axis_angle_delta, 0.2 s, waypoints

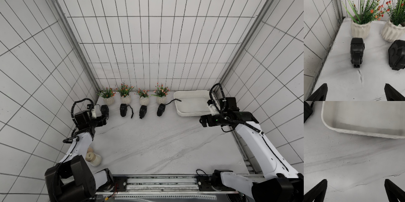R 307 -292 186, 48 8 -87, 17 -99 0, 93. L 361 429 134, 79 14 -59, 16 -99 -1, 85. Camera -53 61 796, 65 0 -76, 0 -100 0

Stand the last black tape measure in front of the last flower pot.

right position: 0.0 0.0 0.0; gripper: 9.3
left position: -0.8 -0.5 -0.1; rotation: -0.56 0.59 -0.58 1.7; gripper: 8.5
